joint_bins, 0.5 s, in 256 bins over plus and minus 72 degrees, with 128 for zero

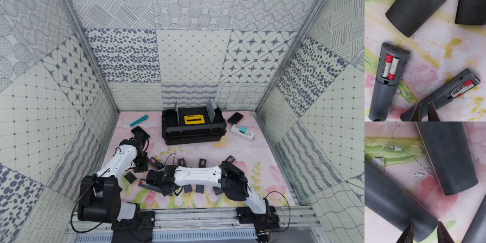R joints 75 130 105 -61 11 46, 142 128 38, 19 2 -98, 47 -88 7, 24. L joints -7 81 54 -61 2 -101, 232 270 86, 2 -6 -100, 100 8 2, 6. Camera -112 91 877, 65 -4 -76, -4 -100 2

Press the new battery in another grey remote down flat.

121 135 132 134 141 156 72 119 147 139 139 127 133 14
